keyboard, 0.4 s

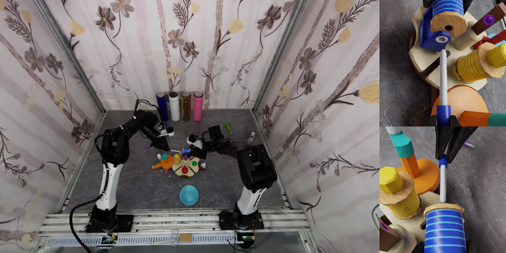R 5 780 471, -85 52 10, 12 1 99, 36. L -127 785 491, 66 63 -41, -12 -45 -88, 12. Camera 877, 0 77 64, 100 0 0

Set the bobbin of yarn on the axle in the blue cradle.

R> f8 s1 x36 L> x12
